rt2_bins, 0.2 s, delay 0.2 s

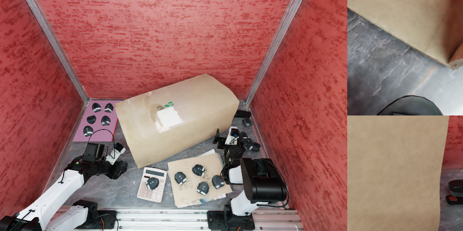R 375 -333 142, 99 -13 -5, -13 -99 -2, 91. L 215 209 71, 37 -42 -83, -55 -82 16, 55. Camera -122 -45 878, 64 -1 -77, 0 -100 1

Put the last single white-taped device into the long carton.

0 128 128 128 128 128 128 0 157 116 126 122 107 103 211
